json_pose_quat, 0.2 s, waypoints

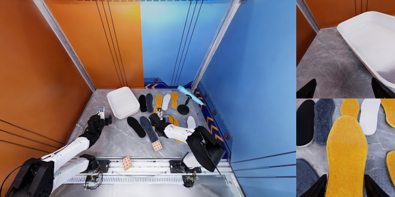R 327 -143 71, 75 -5 -66, -7 -100 0, 59. L 329 296 125, 89 16 -41, 9 -98 -20, 92. Camera -61 -64 788, 65 0 -76, 0 -100 -1
{"right": {"position": [0.327, -0.143, 0.071], "rotation": [0.012, 0.910, -0.033, 0.413], "gripper": 0.059}, "left": {"position": [0.329, 0.296, 0.125], "rotation": [0.108, -0.841, 0.016, -0.530], "gripper": 0.092}}

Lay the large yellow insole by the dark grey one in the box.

{"right": {"position": [0.346, -0.111, 0.093], "rotation": [0.001, 0.916, 0.015, 0.401], "gripper": 0.048}, "left": {"position": [0.294, 0.277, 0.107], "rotation": [0.108, -0.878, 0.078, -0.460]}}
